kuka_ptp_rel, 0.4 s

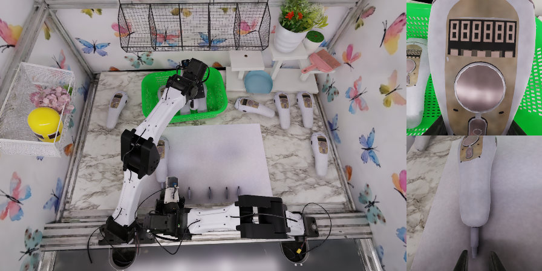R joints 88 125 79 -14 48 76, 140 166 42, 75 31 -58, 12 -93 -35, 20. L joints -29 136 135 -56 -15 -33, 528 57 157, 59 -3 -81, 10 -99 11, 52. Camera -39 40 894, 44 -3 -90, -3 -100 2

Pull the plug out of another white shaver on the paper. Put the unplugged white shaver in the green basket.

R: PTP_REL {A1 0.05, A2 -0.17, A3 -0.28, A4 0.21, A5 0.13, A6 0.05}
R: GRIP(20.7)
L: PTP_REL {A1 0.22, A2 4.11, A3 -2.22, A4 5.08, A5 -0.70, A6 1.10}
L: GRIP(12.0)
